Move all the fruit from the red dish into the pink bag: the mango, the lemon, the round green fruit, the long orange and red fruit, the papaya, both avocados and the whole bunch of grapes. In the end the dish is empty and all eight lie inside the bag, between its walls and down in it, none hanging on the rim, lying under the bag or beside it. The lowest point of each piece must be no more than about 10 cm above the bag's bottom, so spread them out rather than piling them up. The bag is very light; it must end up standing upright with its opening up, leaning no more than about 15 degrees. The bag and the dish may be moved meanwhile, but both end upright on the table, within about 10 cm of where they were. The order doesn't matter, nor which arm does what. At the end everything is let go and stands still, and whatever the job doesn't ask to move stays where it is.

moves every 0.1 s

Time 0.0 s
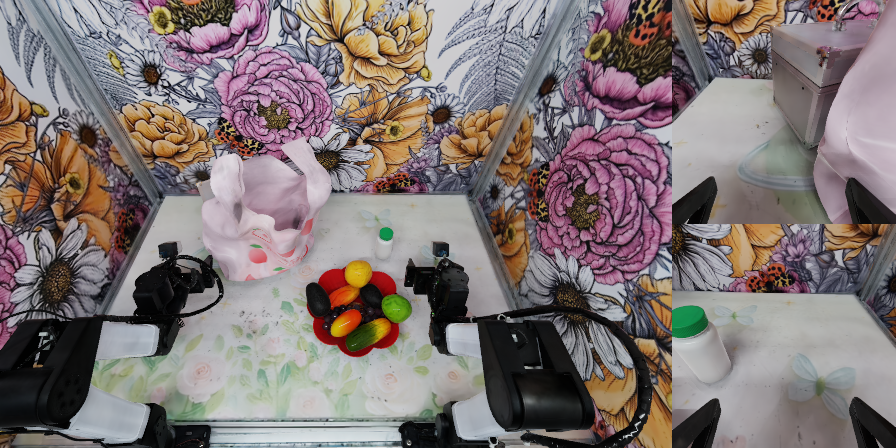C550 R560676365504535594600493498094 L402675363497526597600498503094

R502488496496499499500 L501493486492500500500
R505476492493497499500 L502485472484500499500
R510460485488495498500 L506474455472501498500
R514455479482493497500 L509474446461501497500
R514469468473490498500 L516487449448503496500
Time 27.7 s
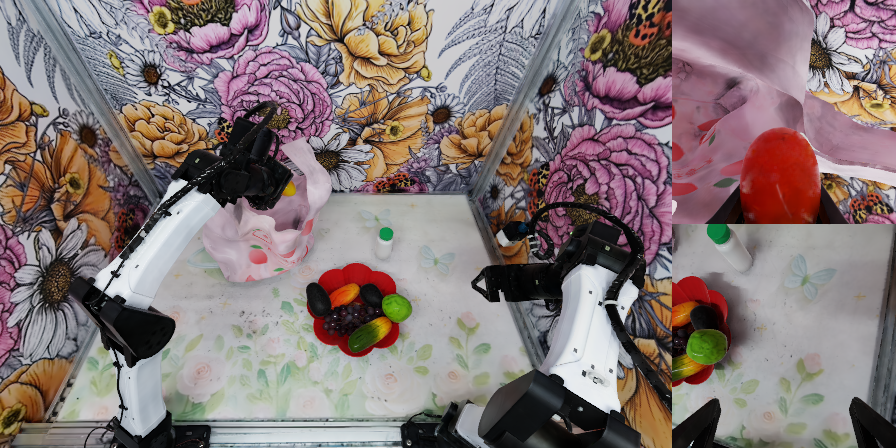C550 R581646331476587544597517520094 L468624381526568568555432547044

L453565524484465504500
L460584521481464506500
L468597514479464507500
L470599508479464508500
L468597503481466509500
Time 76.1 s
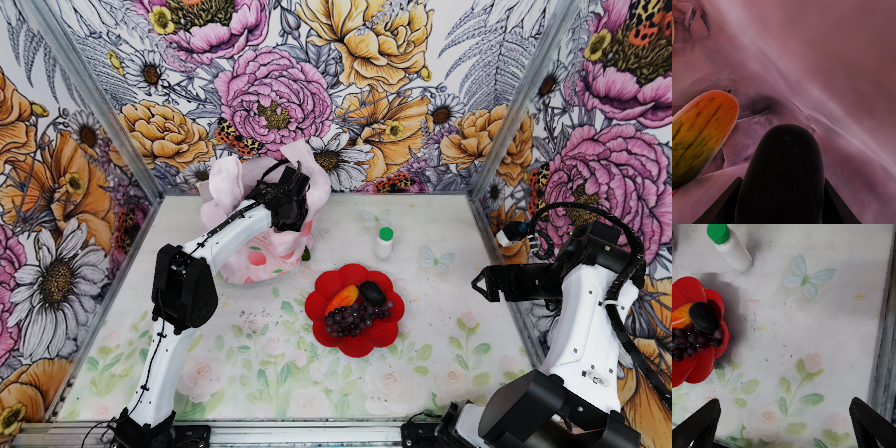C550 R581646331476587544597517520094 L470673401506578562508438578055

L496525500497498502511
L496524500496498502506
L496523499496498502500
L497520499497498502500
L498513499
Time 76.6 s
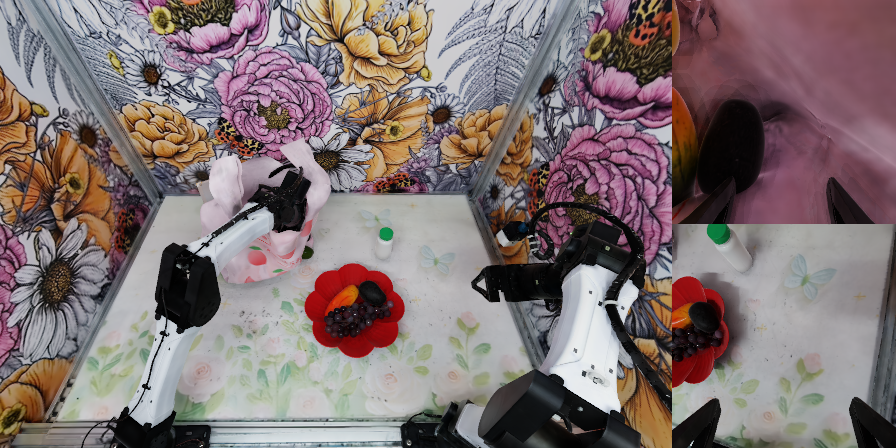C550 R581646331476587544597517520094 L470678401504580560508440579067

L498506499
hold
hold
hold
hold
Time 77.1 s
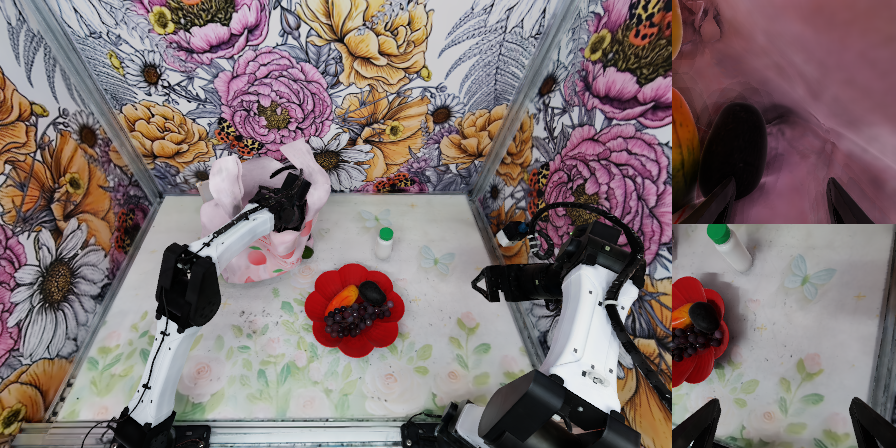C550 R581646331476587544597517520094 L470679401504580561507439579067

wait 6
L499489492499502500500
L498476486499503500500
L498463474494511503500
L499448466491520505500
L503447467490530505500
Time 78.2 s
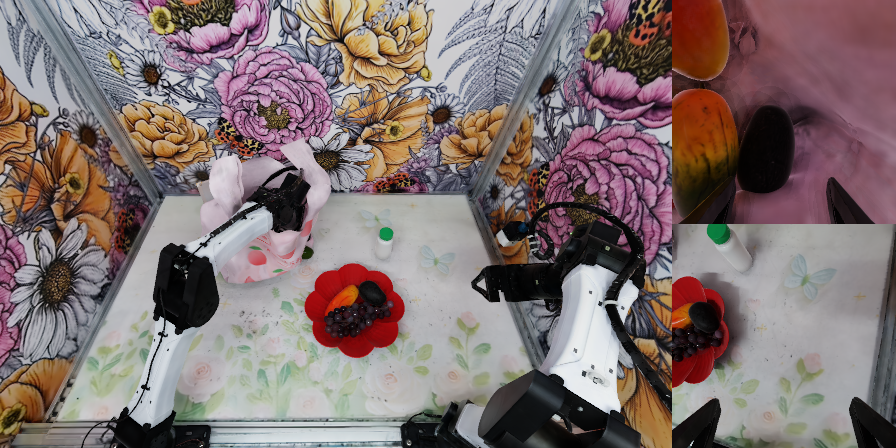C550 R581646331476587544597517520094 L468678394503586551518449584067

L506451470489537505500
L507468469488541505500
L505485469487542506500
L502507470486539506500
L503517472487537505500
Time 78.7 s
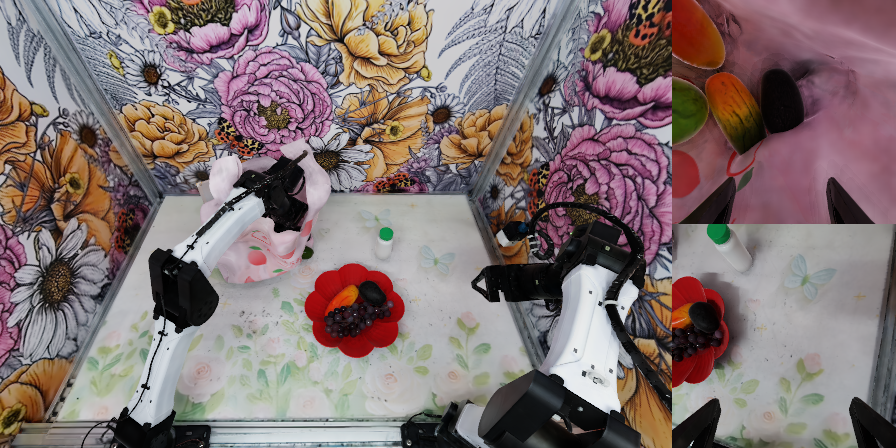C550 R581646331476587544597517520094 L469669385515592535557463573067

L504515477490531503500
L505508483493527500500
L504503489496518499500
L503502494497512498500
L502500497498507498500
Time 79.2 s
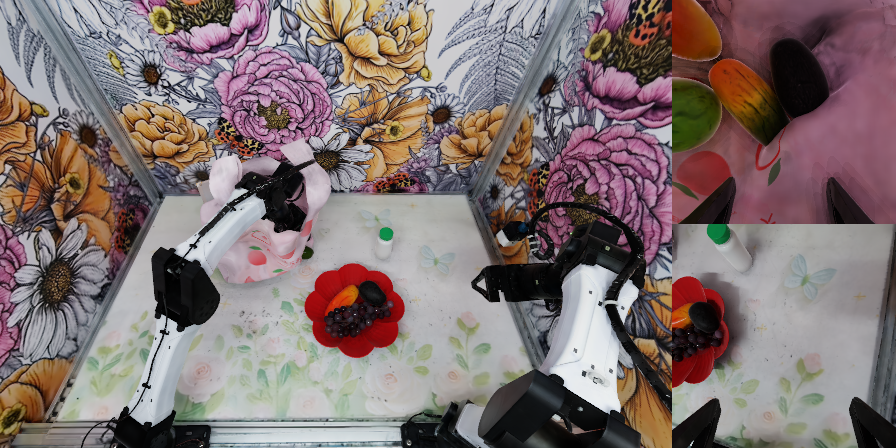C550 R581646331476587544597517520094 L470672380519595524574470560067

L502499499499504497500
L502499500499503497500
L502498500499502497500
L501497501
L501497501
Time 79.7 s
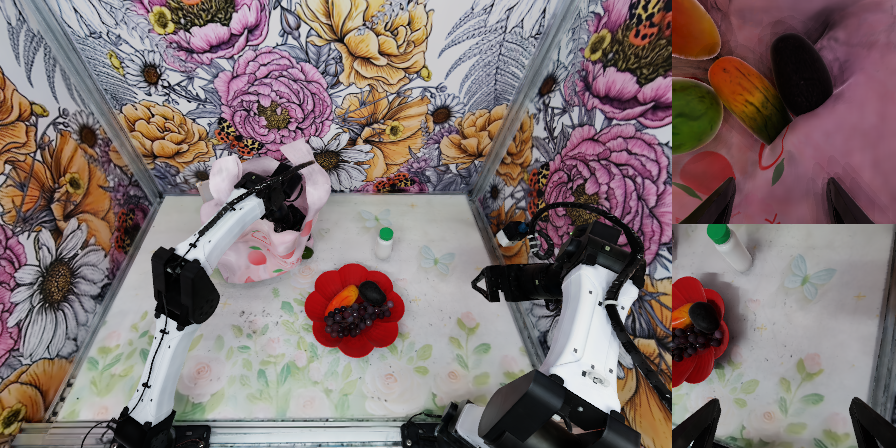C550 R581646331476587544597517520094 L470673380521595522575470558067

L502497501
L502496501
L501496501
L501497501
hold
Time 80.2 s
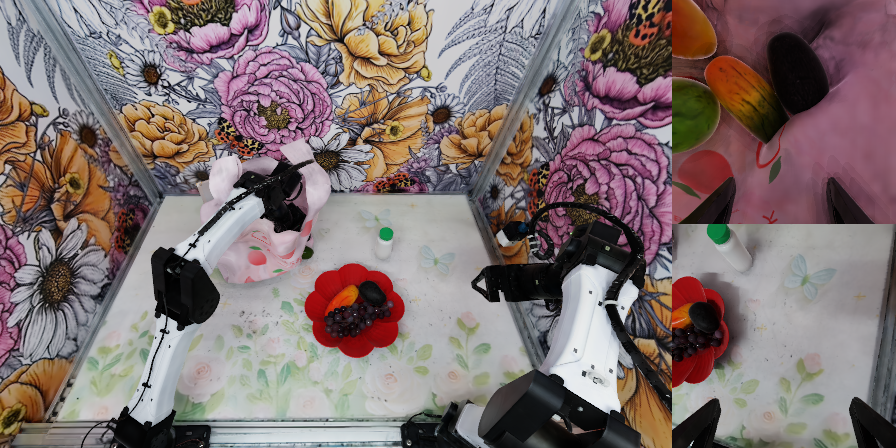C550 R581646331476587544597517520094 L470672380522595522575469558067

hold
hold
hold
L502507500498494499500
L504514501495487497500
L507528502491480495500
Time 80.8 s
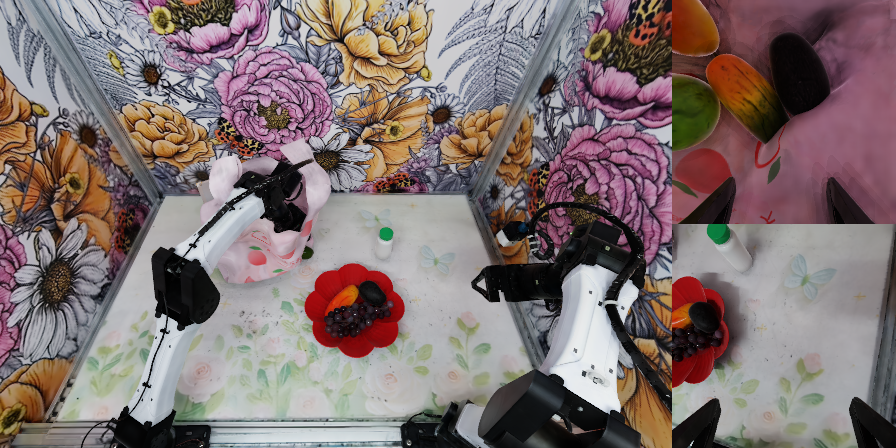C550 R581646331476587544597517520094 L470672380522595522573469561067

L509540503489475493500
L511545505492480494500
L512544505495487496500
L511532507498493497500
L510522507500496498500
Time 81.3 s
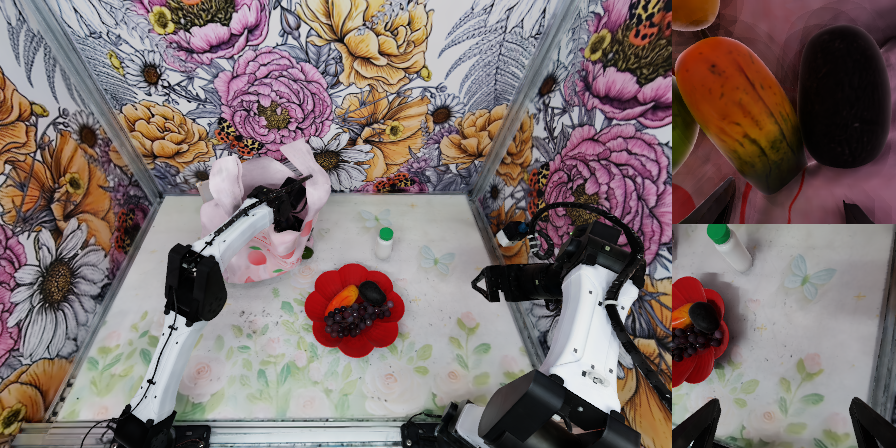C550 R581646331476587544597517520094 L472688382522596517558473577067

L507515504501497498500
L506510503
L505508501
L505504500
L505503499500499499495
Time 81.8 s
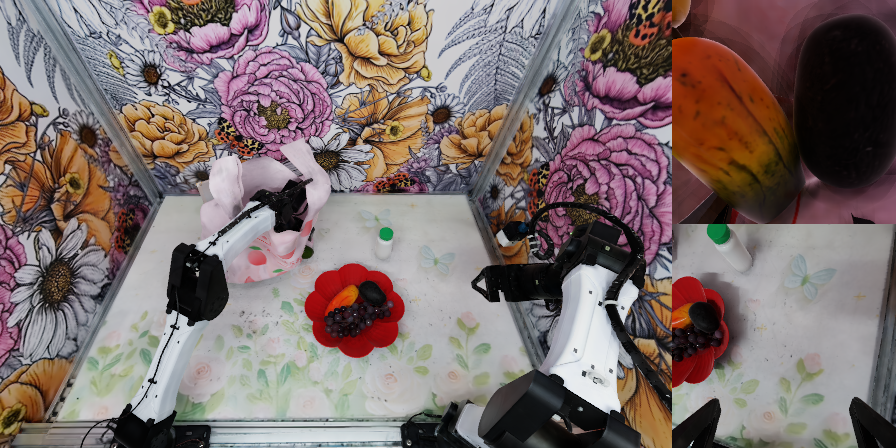C550 R581646331476587544597517520094 L473691383523596519557471577066

L504504497499499500495
L504504497499499500492
L504504497499499500492
L503504497499499500492
L502504498499500500492
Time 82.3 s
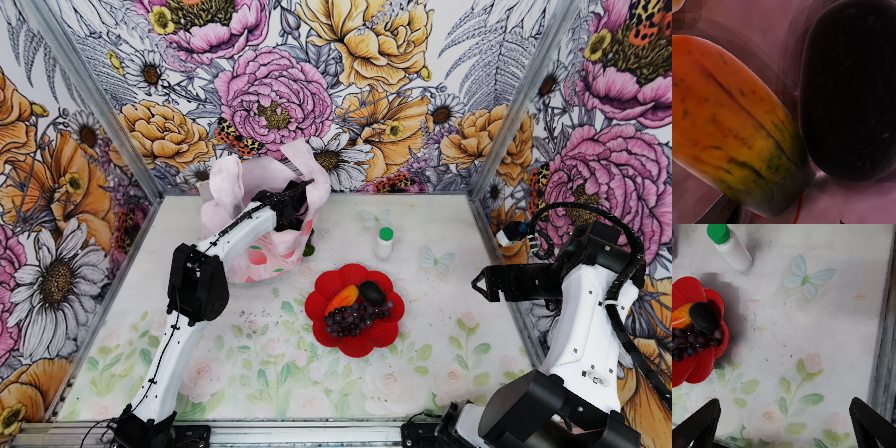C550 R581646331476587544597517520094 L474691383523596519556471578052

L500503499499500500492
L500502499500500500492
L499502500500500500492
L499502500500500500492
L498502500500500501492
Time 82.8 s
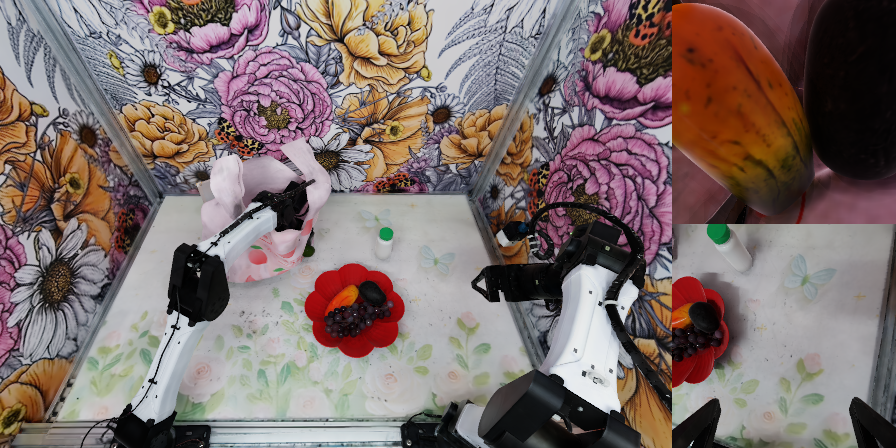C550 R581646331476587544597517520094 L475691383524595518556471578044

L498502499500500501492
L498502499500500501492
L497502499500500501492
L497502499499500501495
L497502499499500501506
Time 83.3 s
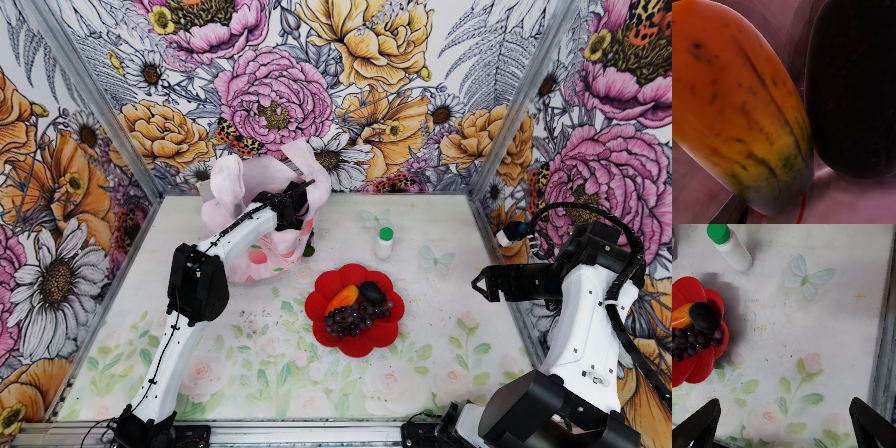C550 R581646331476587544597517520094 L475691383524595519555471578042

L490500499502501505500
L483498499505502508500
L480498500507503511500
L476497502508503514500
L477497503506503513500
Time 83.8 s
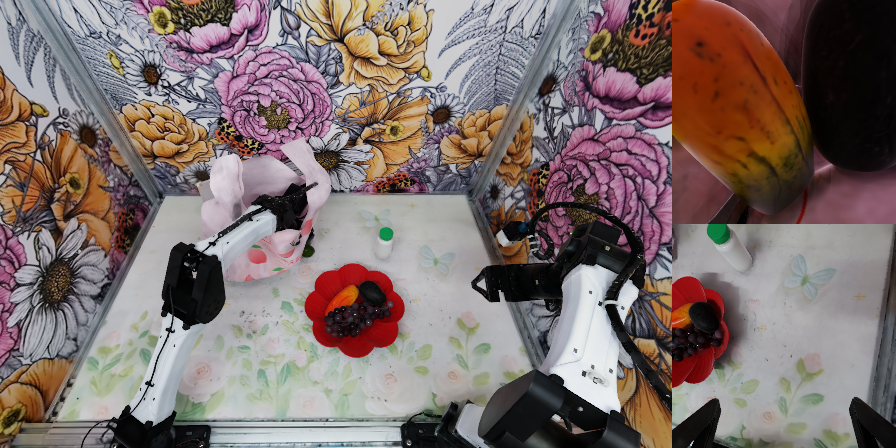C550 R581646331476587544597517520094 L475691382522595523559468574042

L476497503504501511500
L475497503503500510500
L475498502502499510500
L475497502501499509515
L475497502501498509515
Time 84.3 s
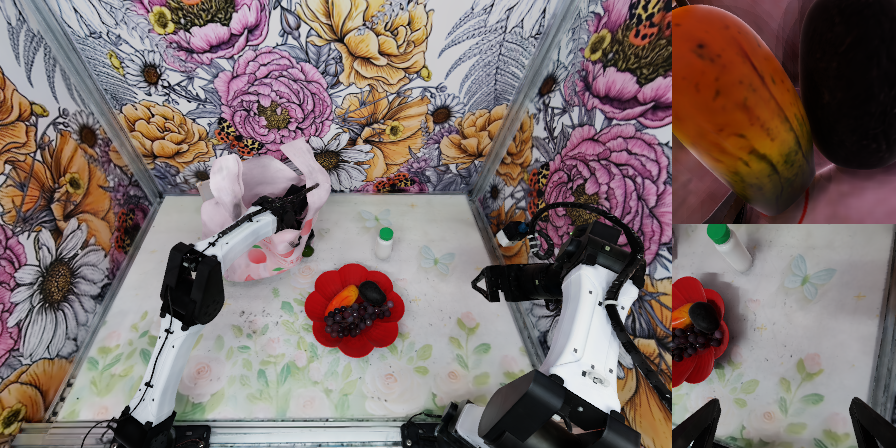C550 R581646331476587544597517520094 L473692382519595525561469573051

L477497502501498509510
L483494502501499506500
L491492502502500503500
L497491501
L501491501
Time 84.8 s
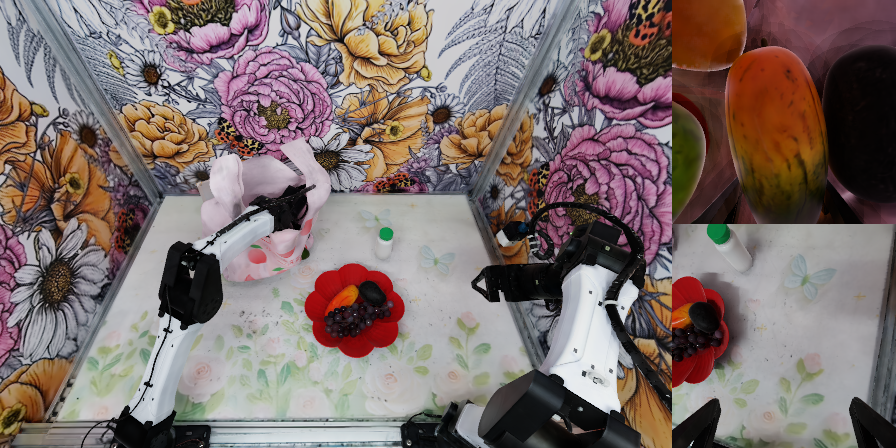C550 R581646331476587544597517520094 L468693383511596524562474574056

L502491501
L502491501
L502491501
L502492501
L502495501
L502499501
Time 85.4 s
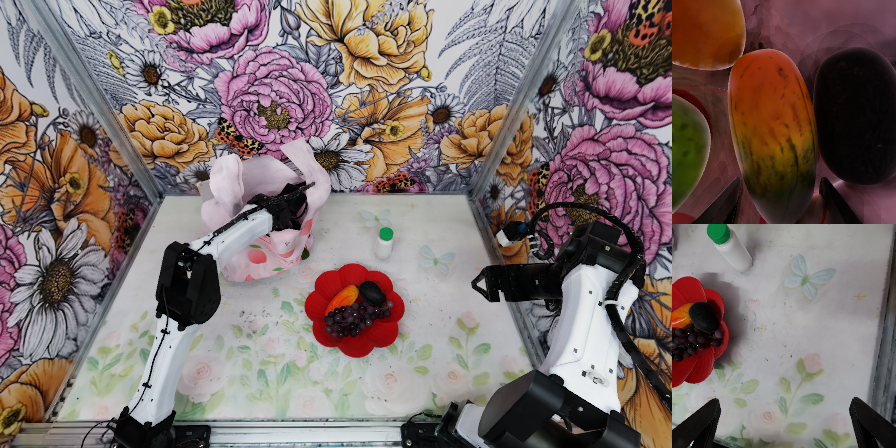C550 R581646331476587544597517520094 L468691383512596526562472573056

L502501501
L502502501
L502502501
L502502501
L502502501
L502502501
L502502501
L501502501
L501501501
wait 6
L500502500
L500503499
L500503499
L497487496
L495471494
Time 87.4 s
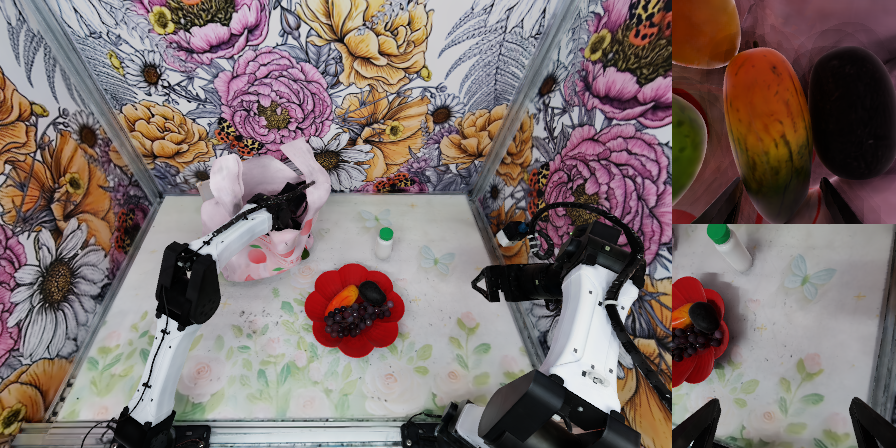C550 R581646331476587544597517520094 L468689383513596526562471573056

L492447491503503500500
L488426489506505500500
L484410489511510501500
L484396494518514501500
L486394494523518502500
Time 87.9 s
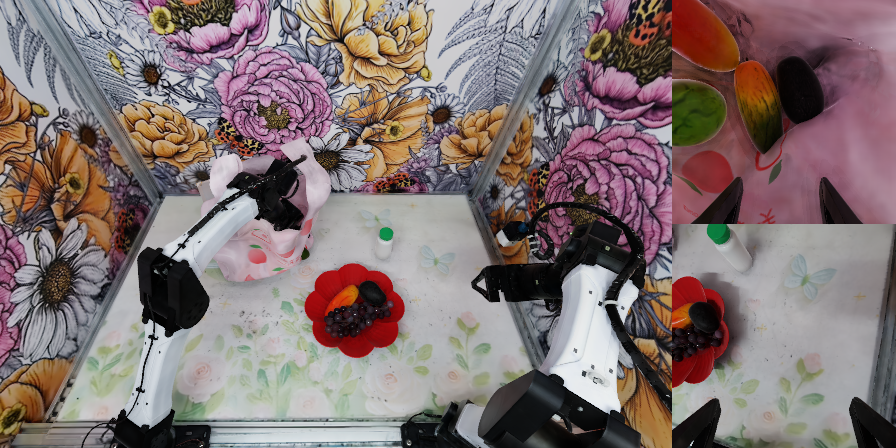C550 R581646331476587544597517520094 L466664382517592536568463564056

L488400493525520504500
L495407489527522507506
L501411487528523508506
L515423473526527511500
L528430461524530513500
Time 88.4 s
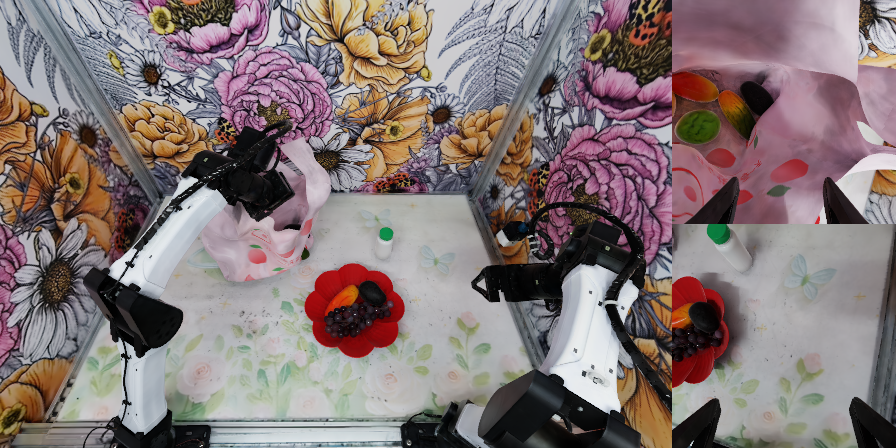C550 R581646331476587544597517520094 L466634377525579555583453530062

L540450446518533515500
L543468438512534518500
L535489436506534522500
L528502436503534525500
L522516442500534527500
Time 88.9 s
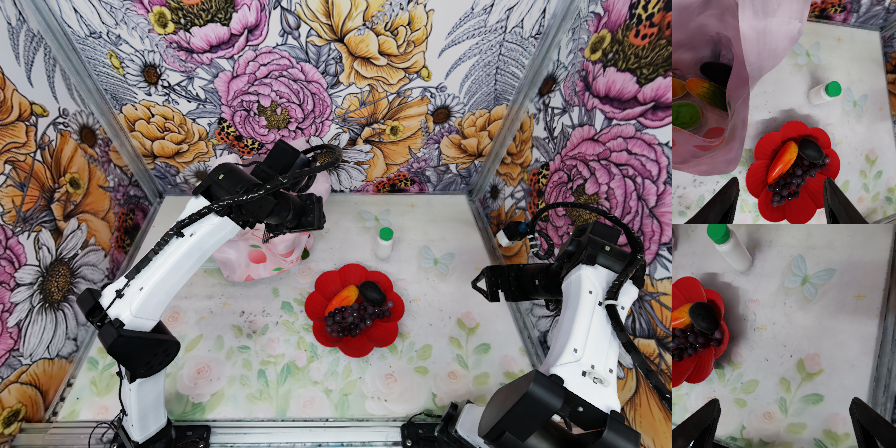C550 R581646331476587544597517520094 L485628354533581548594471485062

L520525448499534528500
L522541462498533528500
L524559473496532529500
L525574484495530529500
L524579489495529527500
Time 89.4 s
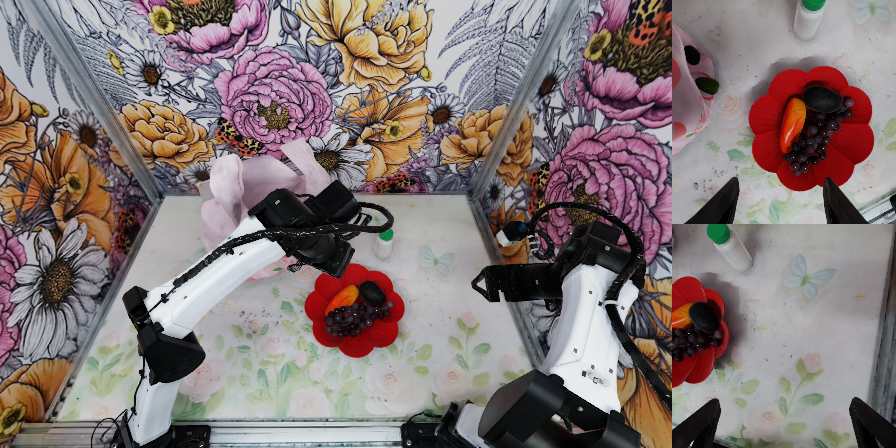C550 R581646331476587544597517520094 L497645341522592531585497448062

L518573493496526523500
L515566496497524520500
L510553500499520515500
L508545503500517511500
L504528502501512507500
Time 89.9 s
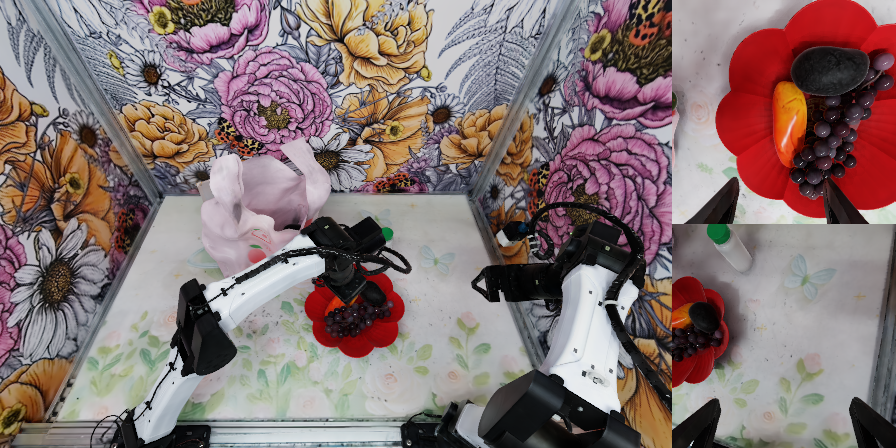C550 R581646331476587544597517520094 L501667340509597521570509429062

L502515501502508504500
L501507500502505503500
L500505499502503503500
L500503499502502502500
L500503499501502502500
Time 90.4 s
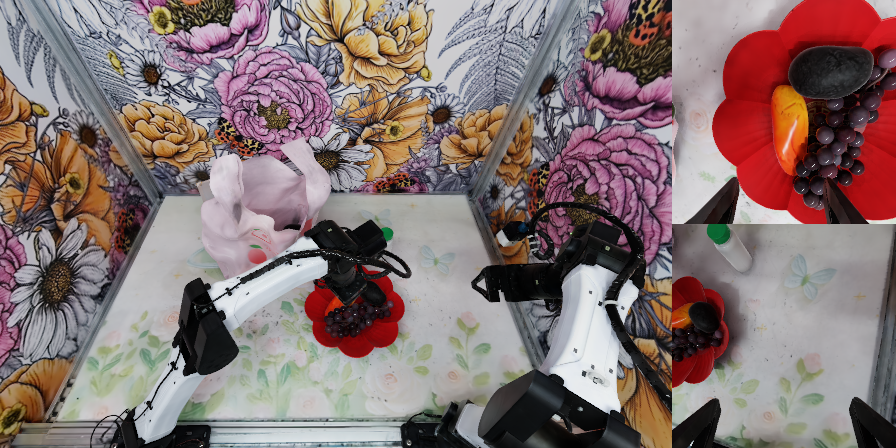C550 R581646331476587544597517520094 L502671340508597522566511425062

L500503498
L499502498
L499502499
L498502499
hold
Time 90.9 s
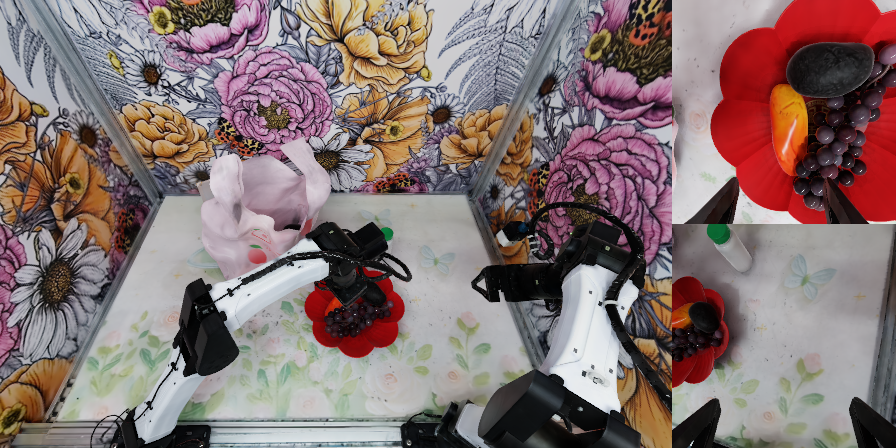C550 R581646331476587544597517520094 L502671340507597522564512425062

hold
hold
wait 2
L501516502500499499500
L502534504500498499500
L503546507
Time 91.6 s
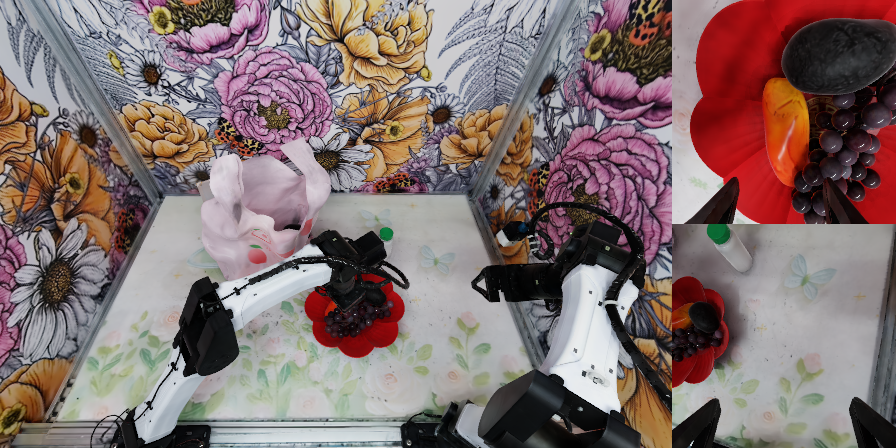C550 R581646331476587544597517520094 L501679339504598520564513424062

L508543512502498495500
L509536512502498495500
L507537508500498497500
L504529505
L502526501497499500500
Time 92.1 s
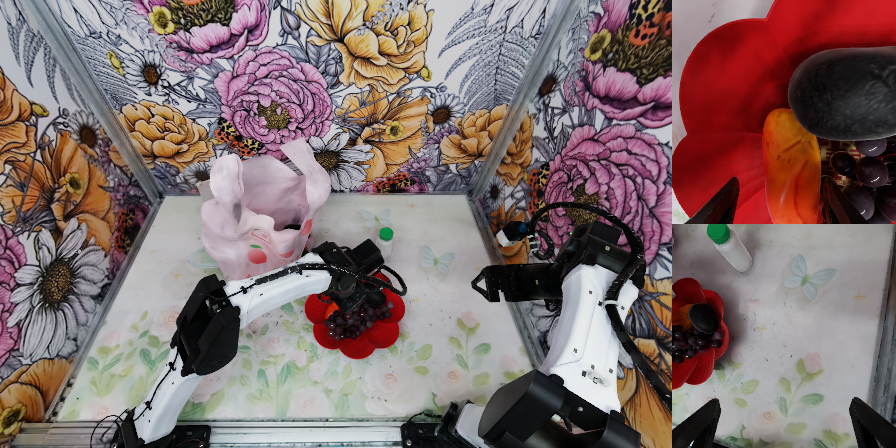C550 R581646331476587544597517520094 L503687343508596526566514426062

L500523498496500501500
L499522497495500502500
L498520496495500502495
L498520495495500502495
L498519495495500502492
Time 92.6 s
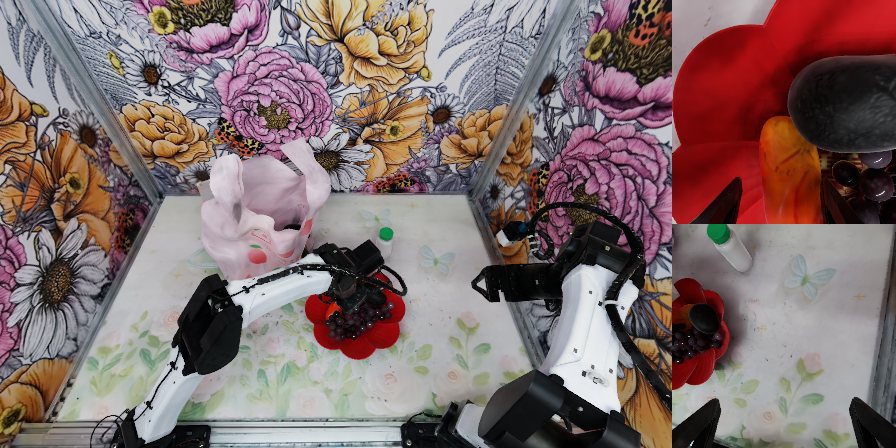C550 R581646331476587544597517520094 L504688344510596526566514426057

L497518495495500502492
L496517495495499503492
L495514496496499503492
L493512495496499504492
L493511495496499504492
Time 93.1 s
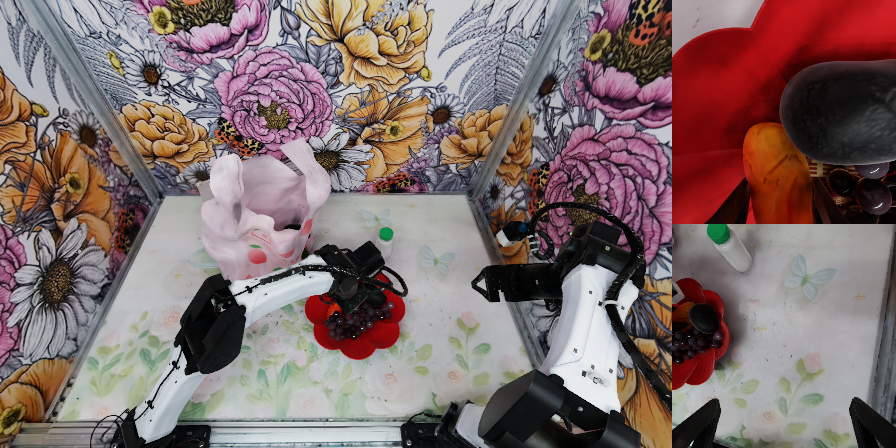C550 R581646331476587544597517520094 L505690344511596525566512426044

L492511495496499504492
L493510496497499503492
L493509496497499503492
L493509496497499504495
L492510496497499504506
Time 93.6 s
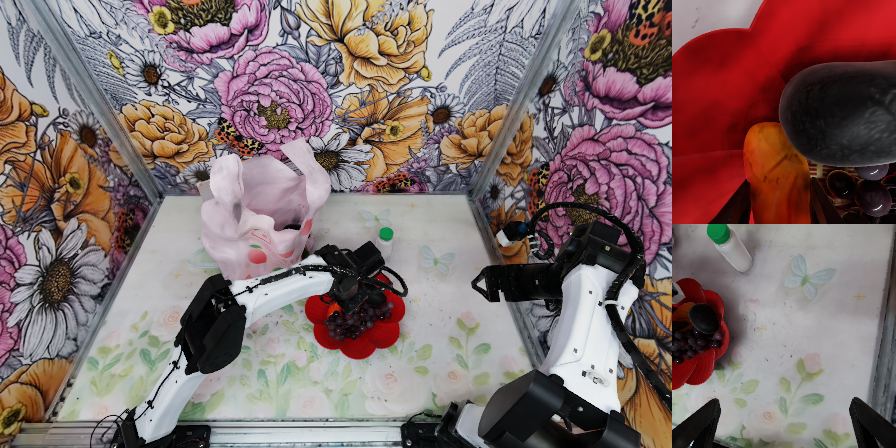C550 R581646331476587544597517520094 L505690344511596525566512426041

L493495496497499503500
L493481496497499503500
L490455497498496500500
L489430498500494496500
L489407501503489488500
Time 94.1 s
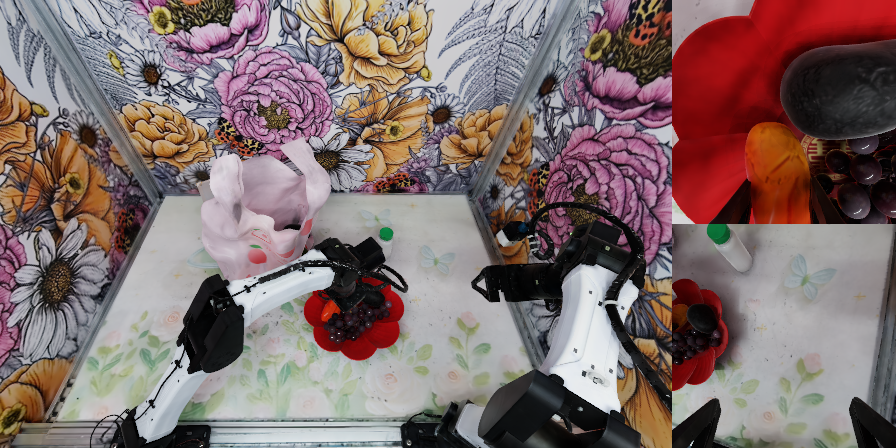C550 R581646331476587544597517520094 L502685342506598520567511427041

L488390504506485482500
L484378504508481476500
L481371504510479471500
L477375505510476469500
L474381507509474468500
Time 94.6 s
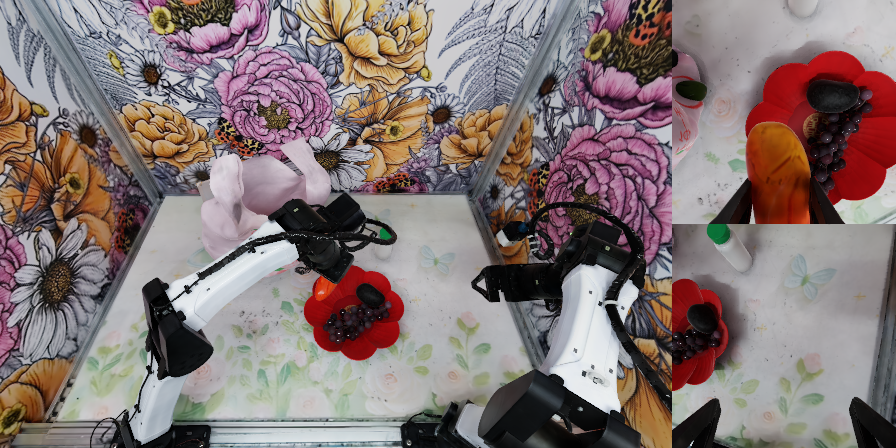C550 R581646331476587544597517520094 L497655343520594527581500442041

L471394518510472467500
L466404526511470466500
L459426541512467469500
L458440555515466470500
L460455561514468474500
